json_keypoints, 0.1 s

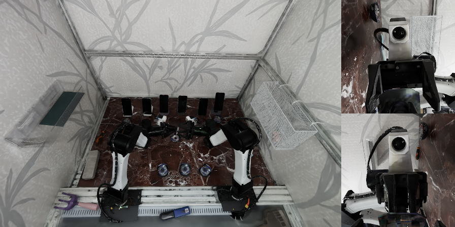R 343 -16 122, 14 99 0, -5 1 -100, 73. L 347 11 119, 13 -99 -1, 0 -1 100, 19. Camera -122 76 854, 63 -5 -78, -4 -100 3
{"right": {"points": [325.2, -135.1, 121.8, 345.0, -16.9, 168.9, 340.2, -15.8, 75.7]}, "left": {"points": [331.5, 130.0, 120.0, 347.5, 10.9, 138.1, 347.4, 11.3, 99.3]}}

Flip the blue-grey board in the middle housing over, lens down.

{"right": {"points": [323.4, -132.1, 119.3, 343.5, -13.9, 165.4, 337.8, -12.9, 73.5]}, "left": {"points": [331.4, 130.0, 120.3, 347.1, 10.9, 132.2, 347.1, 11.2, 105.7]}}
